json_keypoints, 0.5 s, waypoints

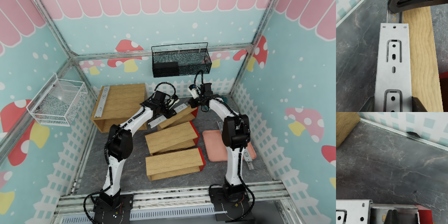R 558 -168 145, 56 49 -67, 52 -83 -18, 0. L 486 -46 140, 38 -60 -71, -85 -53 0, 41. Camera -104 2 863, 63 -2 -77, -6 -100 -3
{"right": {"points": [490.5, -226.8, 225.2, 552.3, -159.2, 147.1, 562.7, -175.9, 143.5]}, "left": {"points": [440.4, 25.6, 225.3, 460.0, -62.3, 140.4, 511.3, -30.0, 140.4]}}

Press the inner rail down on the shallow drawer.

{"right": {"points": [485.2, -229.4, 216.4, 544.5, -164.0, 134.5, 554.5, -180.9, 130.7]}, "left": {"points": [418.9, 58.1, 232.6, 454.9, -19.1, 147.5, 471.9, -8.5, 147.5]}}
